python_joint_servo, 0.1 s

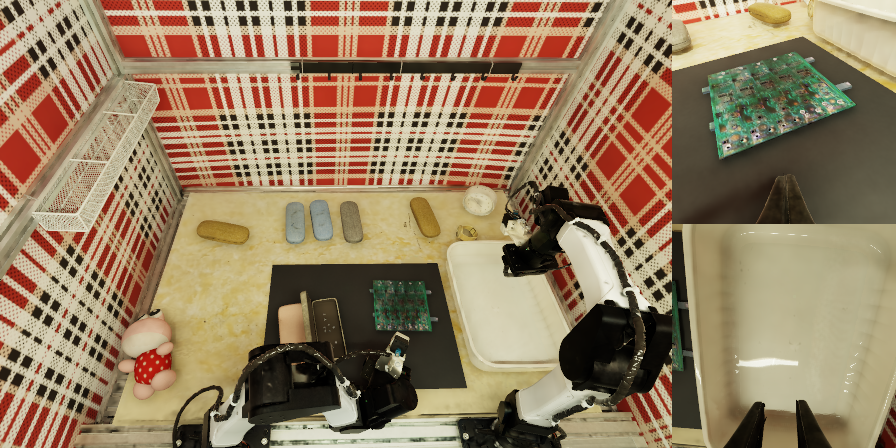R joints -12 92 86 -74 -3 -17, 314 -360 174, 16 2 -99, 9 -100 0, 19. L joints -82 118 42 43 -54 -23, 185 -81 29, 85 -40 -35, -45 -89 -7, 1. Camera -128 80 895, 64 -3 -77, -2 -100 1
right.servo_j([-0.217, 1.613, 1.493, -1.299, -0.045, -0.305])
right.gripper.move(0.019)
left.servo_j([-1.434, 2.065, 0.728, 0.749, -0.941, -0.401])
left.gripper.move(0.001)

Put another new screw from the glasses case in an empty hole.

right.gripper.move(0.020)
left.servo_j([-1.441, 2.096, 0.729, 0.825, -0.961, -0.422])
left.gripper.move(0.000)
